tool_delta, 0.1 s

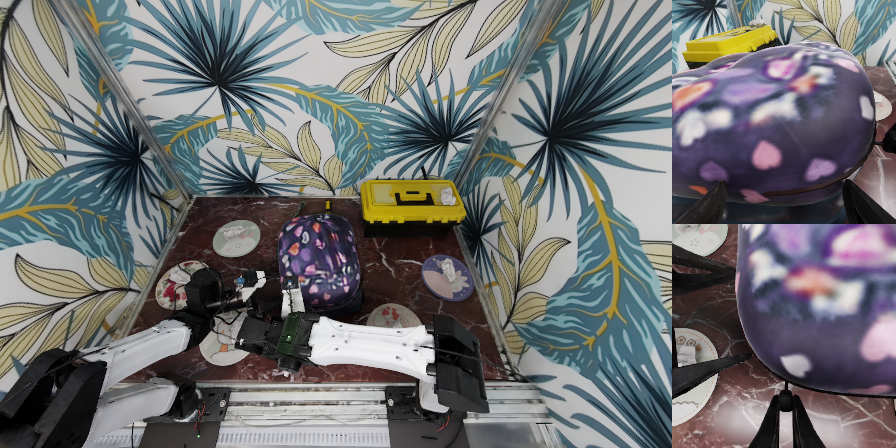R -91 646 217, -8 77 63, 99 0 13, 9. L -153 659 291, 91 22 36, 35 8 -93, 81. Camera 799, 1 78 62, 100 -1 0

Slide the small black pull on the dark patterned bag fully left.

R498500498499499499491 L499502499498500500499
